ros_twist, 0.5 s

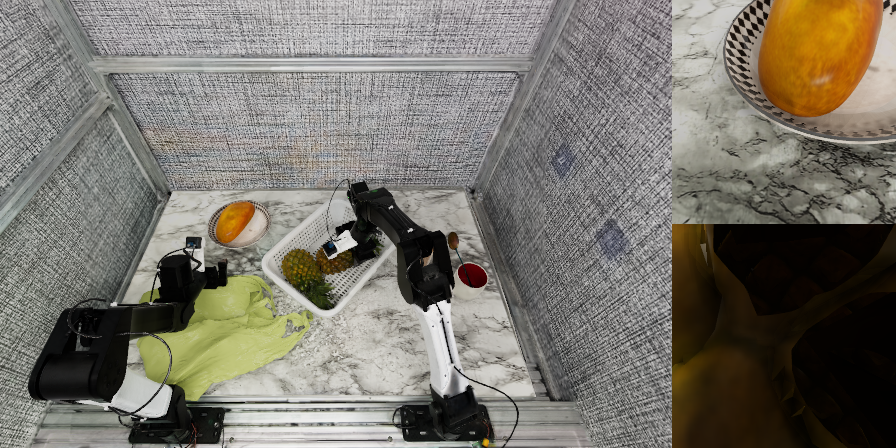R 443 -98 46, 0 30 -95, 85 50 16, 84. L 392 310 77, 88 1 -48, -1 -100 -4, 93. Camera -125 -58 868, 64 0 -77, -1 -100 0

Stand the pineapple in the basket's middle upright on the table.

right_twist: {linear: {x: -0.008, y: -0.012, z: 0.102}, angular: {x: -0.17, y: -0.11, z: 0.00}}
right_gripper: {position: 0.043}
left_twist: {linear: {x: 0.048, y: -0.077, z: 0.050}, angular: {x: -0.05, y: 0.12, z: -0.25}}
left_gripper: {position: 0.093}
